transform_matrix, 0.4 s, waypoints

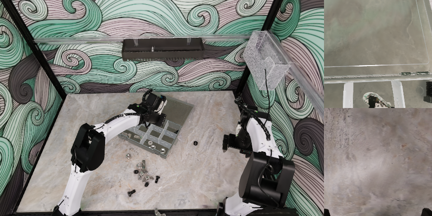R 247 -387 118, -1 1 -100, -30 -95 0, 93. L 465 -60 87, 47 -35 -81, -50 -86 9, 17. Camera -131 -66 881, 65 0 -76, -2 -100 -2
right matrix: 0.953 -0.304 -0.010 0.247 -0.304 -0.953 0.007 -0.387 -0.011 -0.004 -1.000 0.118; gripper: 0.093
left matrix: 0.729 -0.501 0.467 0.465 -0.365 -0.861 -0.354 -0.060 0.579 0.087 -0.810 0.087; gripper: 0.017

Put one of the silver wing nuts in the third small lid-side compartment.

right matrix: 0.952 -0.305 -0.014 0.247 -0.304 -0.952 0.008 -0.386 -0.016 -0.004 -1.000 0.118
left matrix: 0.732 -0.493 0.470 0.474 -0.357 -0.866 -0.351 -0.060 0.580 0.089 -0.810 0.053; gripper: 0.000
